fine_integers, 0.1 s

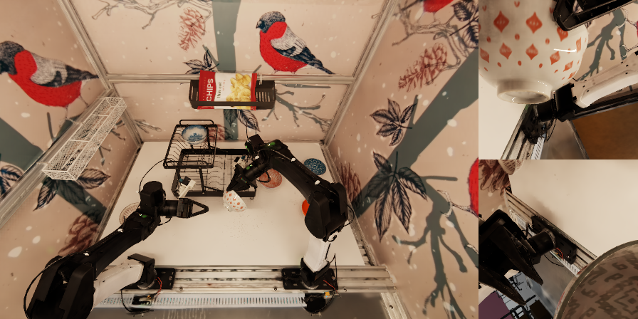R 257 -3 230, -28 74 -61, -2 -64 -77, 5. L 188 87 204, 3 -99 -11, -38 -11 92, 23. Camera -139 -32 861, 65 -1 -76, 0 -100 1
25689,-334,23008,-22383,-1279,3328,490,18754,8695,20359,16623,-3055,3163,2338

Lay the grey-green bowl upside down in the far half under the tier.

24364,15,25328,-21618,-1525,3389,0,19103,8597,20164,16648,-2948,3123,2370
